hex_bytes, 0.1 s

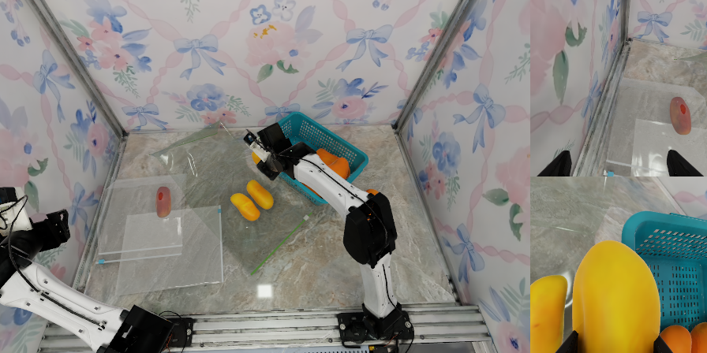R 9 764 558, -21 80 56, 64 -32 70, 46. L -504 600 281, -23 54 81, 96 -1 28, 74. Camera 918, -1 84 55, 100 1 0

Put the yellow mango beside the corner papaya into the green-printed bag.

80A7617DA7FF7FA80E8C9800800800800800800320
